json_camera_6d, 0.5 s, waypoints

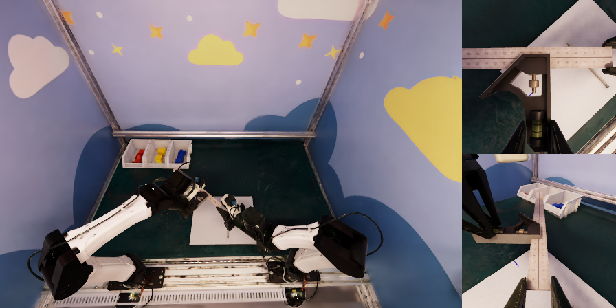R -41 221 811, -74 -33 59, 66 -54 52, 23. L -158 209 799, 29 33 90, 76 50 -43, 27. Camera 891, 3 -67 -74
{"right": {"position": [-0.041, 0.221, 0.811], "rotation": [-0.149, -0.771, -0.619, 0.658, -0.545, 0.519], "gripper": 0.023}, "left": {"position": [-0.158, 0.209, 0.799], "rotation": [0.588, -0.802, 0.105, 0.755, 0.497, -0.427], "gripper": 0.027}}

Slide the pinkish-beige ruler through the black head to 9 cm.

{"right": {"position": [-0.027, 0.230, 0.804], "rotation": [-0.151, -0.775, -0.614, 0.648, -0.546, 0.531], "gripper": 0.000}, "left": {"position": [-0.160, 0.209, 0.798], "rotation": [0.583, -0.804, 0.115, 0.764, 0.495, -0.414], "gripper": 0.000}}
